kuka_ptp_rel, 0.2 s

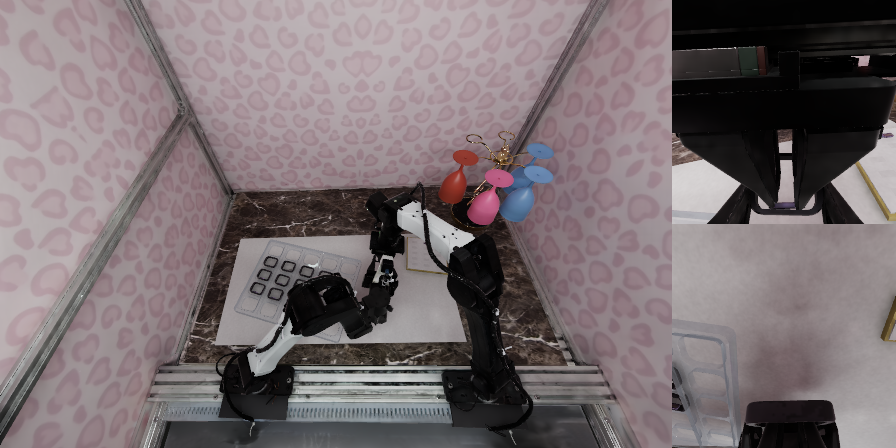R joints 33 125 109 -73 -6 40, 349 -55 92, -5 10 -99, -12 -99 -10, 12. L joints -63 132 53 79 -55 8, 340 -53 88, 99 -14 -3, -14 -98 -13, 47. Camera -117 36 887, 60 6 -79, 4 -100 -5

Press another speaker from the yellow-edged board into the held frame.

R: PTP_REL {A1 0.05, A2 -0.03, A3 -0.37, A4 0.50, A5 0.02, A6 0.04}
R: GRIP(0.0)
L: PTP_REL {A1 0.00, A2 0.14, A3 0.02, A4 0.13, A5 0.03, A6 0.00}
L: GRIP(3.7)
